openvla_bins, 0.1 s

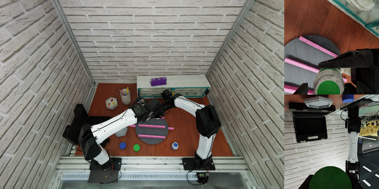R 52 137 788, -90 43 -8, 39 69 -61, 44. L 47 122 760, 18 9 98, 84 -54 -10, 67. Camera 879, 0 -63 -78

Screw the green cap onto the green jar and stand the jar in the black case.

128 128 128 128 128 128 114 126 130 120 127 127 129 198
